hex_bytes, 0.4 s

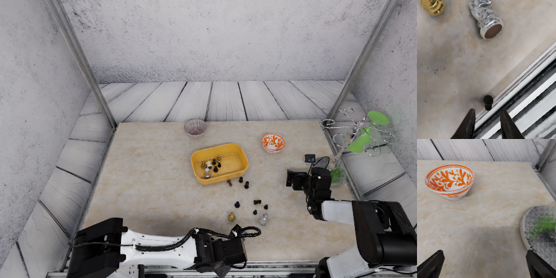R 374 806 514, 7 48 88, 100 -5 -5, 96. L 36 840 202, 23 94 24, 72 0 -70, 28. Camera 887, -1 76 66, 100 1 0

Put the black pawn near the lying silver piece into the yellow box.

8008008008008008000007C47FC87F800800800B3E
